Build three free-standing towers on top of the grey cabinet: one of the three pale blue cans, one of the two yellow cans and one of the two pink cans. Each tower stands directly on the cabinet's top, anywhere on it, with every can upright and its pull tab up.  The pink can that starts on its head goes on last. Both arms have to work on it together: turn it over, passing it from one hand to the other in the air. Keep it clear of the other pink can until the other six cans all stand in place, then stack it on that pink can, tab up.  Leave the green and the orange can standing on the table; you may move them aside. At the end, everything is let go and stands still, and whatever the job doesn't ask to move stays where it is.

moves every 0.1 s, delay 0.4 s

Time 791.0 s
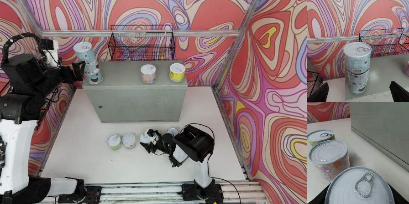C551 R482711351419528551553501585074 L420588373516516597599500484093

R499438503503501502490
R505439505502503501490
R512440506500505499490
R525437510500511499490
R535431513500515499490
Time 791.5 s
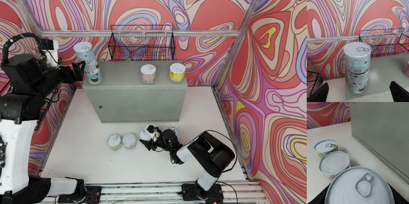C551 R483698351419529551553501585074 L420588373516516597599500484093

R544427517500519499490
R548426518499521499490
R549427517499522499490
R550429515499522499490
R551429514499522499490
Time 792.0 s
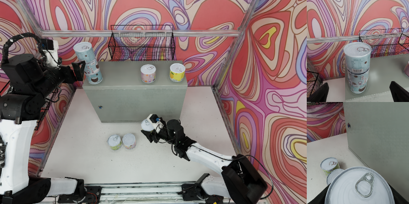C551 R489673353423527557560501580074 L420588373516516597599500484093

R552427513499522499490
R553424512500522500490
R553423510501522500490
R552428511500522500490
R550433512499521499490
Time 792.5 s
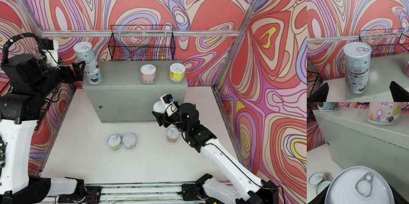C551 R506645361440529575578501563074 L420588373516516597599500484093

R545443510499519499490
R541449507499517499490
R532463503499513499490
R525472501500511499490
R516484498500507500490
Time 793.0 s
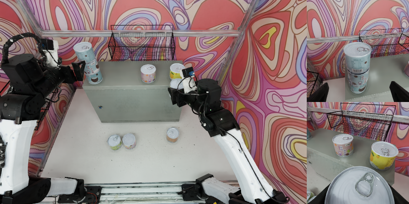C551 R524614367461527588592500540074 L420588373516516597599500484093

R510490497501505500490
R508490498503504501490
R507486498505504501490
R507484499506503501490
R506484499506503501490
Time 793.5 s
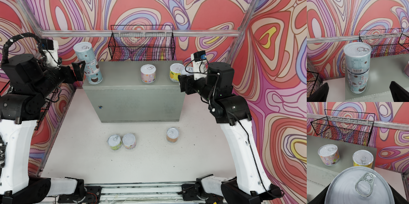C551 R533604370473531591596500529074 L420588373516516597599500484093

R505484498506502501490
R504484498506502501490
R503485498505501501490
R502487498505501501490
R501490498503500501490
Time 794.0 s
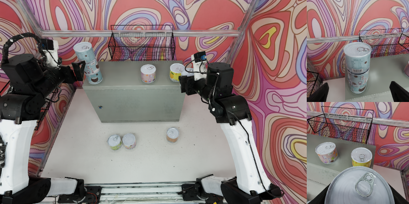C551 R534605370474533591596500527074 L420588373516516597599500484093

R500496499
R500498499
hold
hold
hold
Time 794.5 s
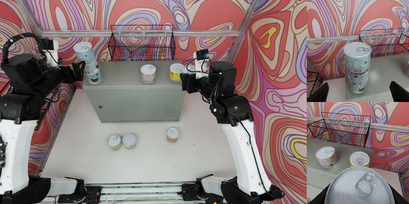C551 R535601370476529593597500525074 L420588373516516597599500484093

hold
R499502499
R500502499
R497497510502500501490
R494492521505500501490
R491488534508500502490
R488487546510500502490
R489490545508500502490
R488492546507500502490
R488491545507499502490
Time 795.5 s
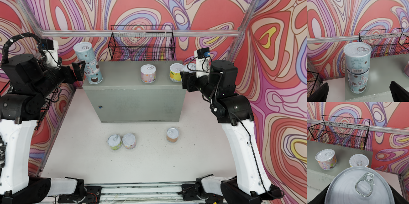C551 R534598371476526594597500525074 L420588373516516597599500484093

R488490541507499502490
R487495543505499501490
R487499542504499501490
R488501539503499501490
R491512527499499500490
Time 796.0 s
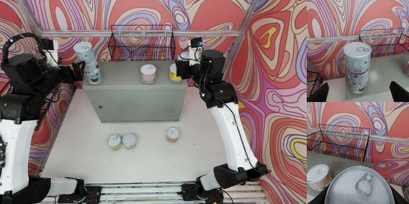C551 R531597388476519595597500524074 L420588373516516597599500484093

R493518516496499499490
R495519508495499499490
R496516506495499499490
R496521506494499498490
R496525506492499498490
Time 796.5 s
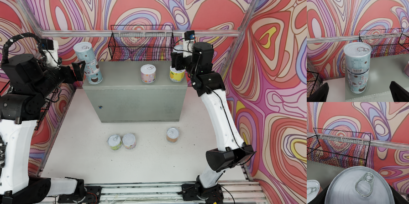C551 R527598402476516596597500524074 L420588373516516597599500484093

R496527506491499498490
R496528506491499498490
R496528506491499498490
R496529507491499498490
R496531507490499497490
R496530507491499498490
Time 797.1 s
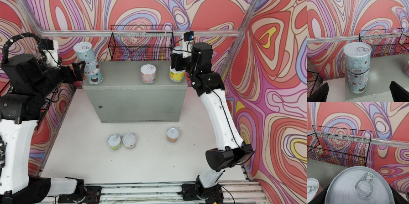C551 R527599402476519595597500524074 L420588373516516597599500484093

R496528507491499498490
R496525507493499498490
R496524507493499498490
R496523507494499498490
R496522507494499498490
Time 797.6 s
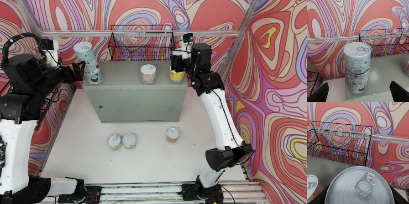C551 R527602402477522595597500524074 L420588373516516597599500484093

R496521506494499498490
R497517505495499499490
R498510502497499499490
R499502499
hold
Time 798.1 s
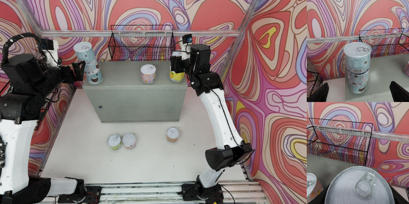C551 R527605402477525594597500524074 L420588373516516597599500484093

hold
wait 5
R500500499500500500520
R500500499500500500520
R500500499500500500515
hold
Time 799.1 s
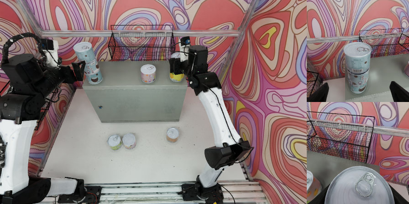C551 R527608404476529593597500525074 L420588373516516597599500484093

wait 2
R504499489 L504510498497503501500
R506498479 L508519495493507502500
R511495463 L515537490487513503500
R514490452 L520549485483517505500
R515490448 L526561480479521507500
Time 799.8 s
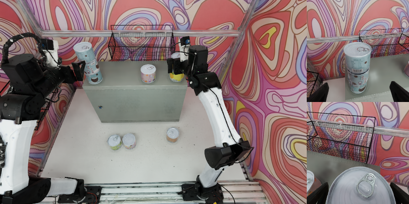C551 R526608403476528593597500525092 L420588373516516597599500484093

R515493450 L529566477478524508500
R512502462 L531569476477526510500
R509510474495501498500 L531571474477527511500
R504516490493501498500 L532571473478528513500
R501519499493501498500 L532572473478528514500
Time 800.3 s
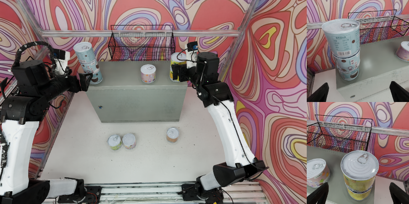C551 R531603387475525594597500525092 L426603370529533590595500469093

R500519504493501498500 L533573472478529516500
R500517504494501498500 L532575473478529517500
R500514504495501498500 L530576473479528518500
R501513504495501498500 L528576472480528519500
R500512504496501499500 L526574472482527520500
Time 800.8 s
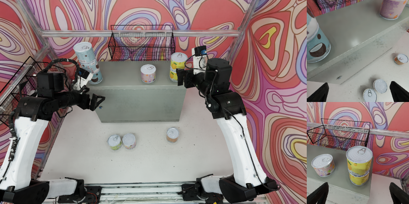C551 R533600377475523594597500525092 L436628363546559566582501442093

R500510504497501499500 L524572472483527522500
R500508504 L521572473485526524500
R500505504 L519572473486525525500
R500502502 L517574474488524525500
L516574475490524526500
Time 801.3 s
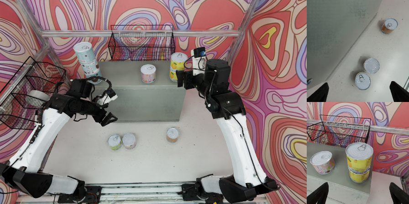C551 R533603377475526593597500525092 L448654355548581533557500418093

L513571480493520522500
L512566486495516518500
L506553492497510512500
L504541496499506508500
L500525496499503505500
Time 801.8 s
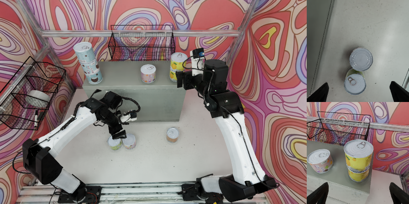C551 R534605378476528593597500525092 L459681347529596507527499404093

R500498500 L498514495499502504500
L497509493497502504500
R500498500 L496509491496502504500
R500498500 L495509489495502505500
L494509488495502505500
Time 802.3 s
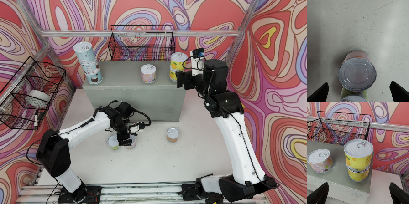C551 R534605378476528593597500525092 L463697346519598504517501401093

R500498500 L494508489495501504500
L494506490496501504500
R500498500 L495504493497500503500
R500498500 L497502495
L498501497
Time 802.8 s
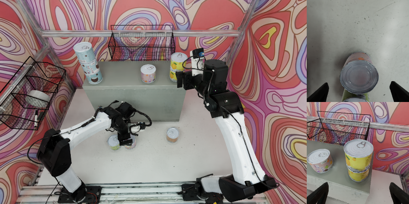C551 R534605378476528593597500525092 L463698346519598505516502401093

hold
hold
R500498500
hold
L501506505
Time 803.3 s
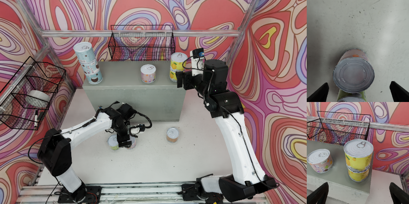C551 R534605378476528593597500525092 L462700344516599502515499401093

L502514508
L502519508
L502521508
L503512507
L503512506
L503511507
L503511507
L503508506
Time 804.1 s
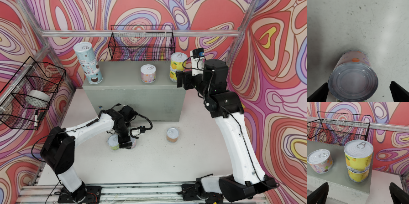C551 R534605378476528593597500525092 L462705344514599500515498401093

L503507506502500498500
L503507506502500498500
L503508506
L503509506
L503507506
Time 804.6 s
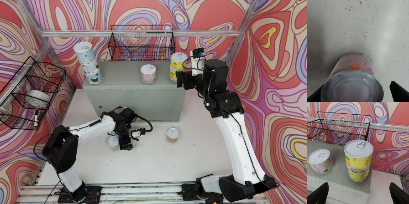C551 R534605378476528593597500525092 L461709344514599500515498401093

L502504506
L502501506
L502500506
L502500505
L502500505
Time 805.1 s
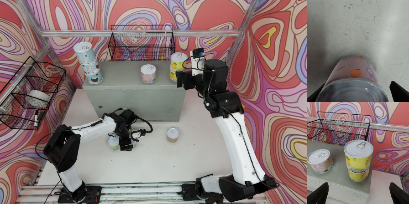C551 R534605378476528593597500525092 L462712344514599500515498401093

L502500504
L501500503
L500500502
hold
hold
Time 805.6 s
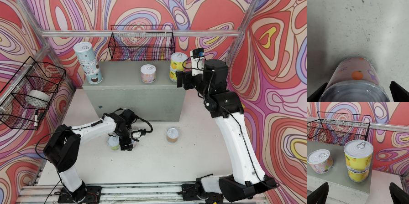C551 R534605378476528593597500525092 L462712344515599501515499401093

hold
hold
hold
L501500500499500499465
L500500500499500499465
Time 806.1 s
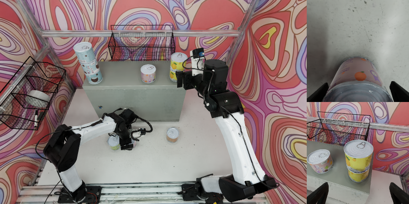C551 R534605378476528593597500525092 L462712345515599502515500401093

L500500499500500500482
L500500499500500500485
L500500499500500500485
L500500499500500500485
L500488499
L500476499
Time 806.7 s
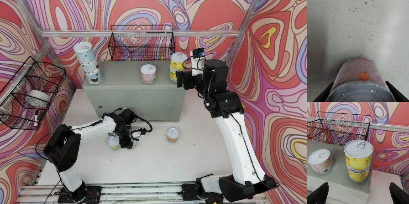C551 R534604378476528593597500525092 L462712345516599502515499401074

L502455499500500499490
L506436501501500496490
L520425502505498487490
L530423497506496479490
L538432491507494472490
L545441490507493467490
L552446492509493464490
L554447495510493461490
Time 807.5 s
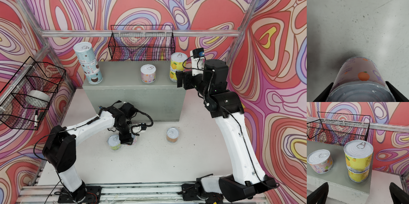C551 R534604378476528593597500525092 L465700346519598501516498401074

R500503494499499504500 L556443500513492460490
R500506489499499509500 L557435504515492457490
R499511479498498517500 L557427506517492456490
R498515470497497524500 L556421507519492454490
R498515465496497530500 L552416507520492454490
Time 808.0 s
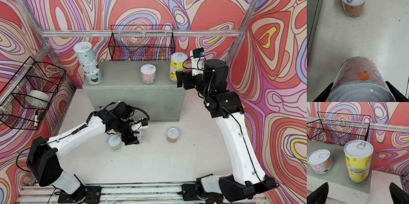C551 R534604378476528593597500525092 L477687341547588508524496403074

R497514464495496534500 L549412507521492454490
R495515464494495536500 L544407508522492454490
R493517464492494537500 L539402508524491454490
R491519464490493537500 L533398507525490454490
R491519464489492536500 L528394505525490454490
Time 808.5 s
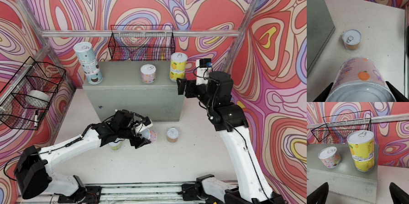C551 R534609368470525592594522525092 L492679338573565521532495405074

R491520464488492536500 L523390503526490453490
R490521464487491535500 L519390501525490453490
R489522463486490535500 L515393499525490454490
R489522463485490534500 L512398498524490455490
R489522467484490531500 L506402496523490456490
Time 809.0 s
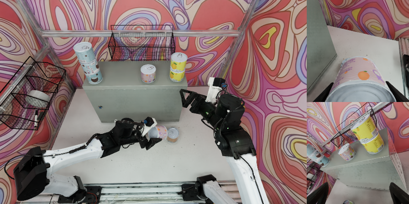C551 R533615353457516589575561525092 L505668337587535534537497407074

R489520469485490529500 L501402494522491456490
R491519479486491523500 L495406493520492459490
R492518484487492518500 L490410493519493462490
R493513491491494511500 L486417494516494468490
R494511496493496507500 L484423494514495472490
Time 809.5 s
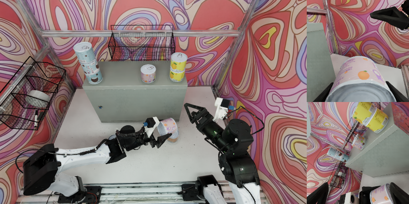C551 R532619337446506584542588521092 L515653336590499543543501410074

R496511499495497503500 L484428494512496475490
R497511501496498502500 L486433493511497477490
R497511501497498501500 L487437493510498479490
R497512501497498500500 L487439493510498480490
R498509501 L487444493509498481490
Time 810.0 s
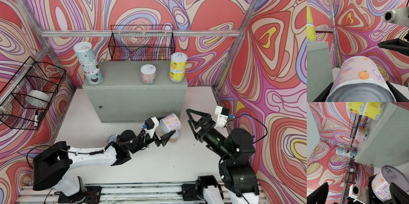C551 R530621331441503580524596514092 L517645336586481546548502412074

R499505500 L487454494507499484490
R499503500 L488465495506499487490
R500502500 L490475496504500491490
L492481496503500493490
L494486497502500496490
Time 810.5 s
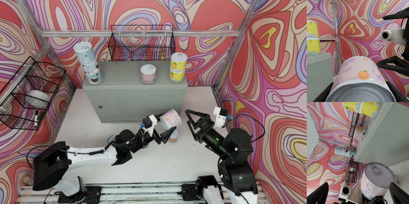C551 R530624332440504580522597512092 L516637336583470547549501413074

L497492498
hold
L502504500
L503506500
L503506500
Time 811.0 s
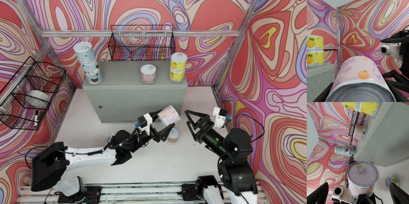C551 R529624331439504579522597512092 L514629335579460546550500414074

L502506501
L502506501
L502506501
L502506501
L502506501
L502505501
L501504501
L501503501
L501503501
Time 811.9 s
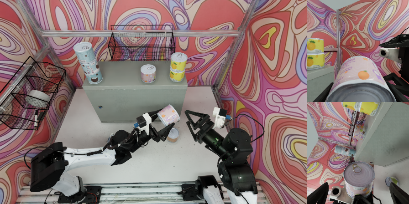C551 R529624331439505579523597512092 L513628334579459546550500413074

L500502500
hold
hold
hold
R496501499
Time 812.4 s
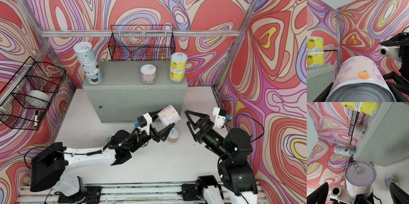C551 R529624331439505579523597512092 L514628335580460546550500413074

R492502499
R490504500
R492505503500503501500
R494506506500506501500
R494505508501507501500
R493503511501508502500
R492502515501509503500
R491501521501509503500
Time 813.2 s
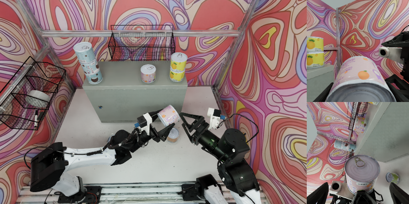C551 R524626329434506575523596512092 L514628335580460546550500413074

R491501524501508503500
R493500523501508503500
R494498517502506504500
R495495513502504504500
R497495512502504504500
